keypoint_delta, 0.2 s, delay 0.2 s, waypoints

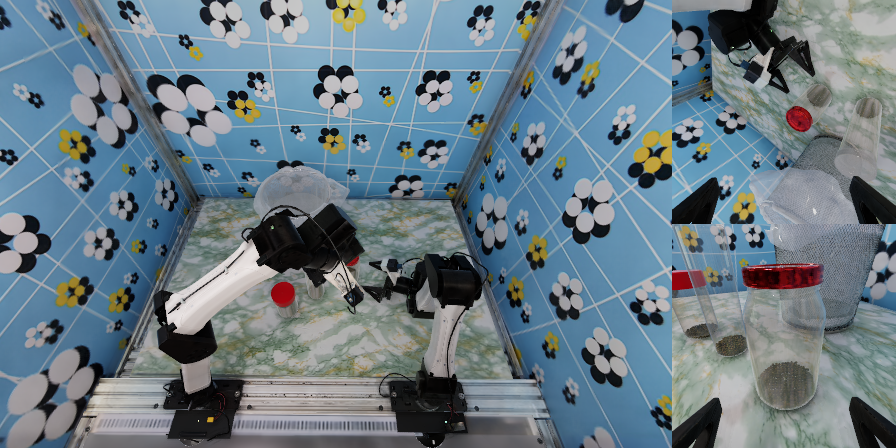R 111 835 453, -93 9 36, 36 3 93, 92. L 14 569 351, 39 83 41, -76 54 -37, 92. Camera 887, 0 78 63, 100 0 0

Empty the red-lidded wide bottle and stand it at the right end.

R478507519501495481486494486 L500501500501500500501500499
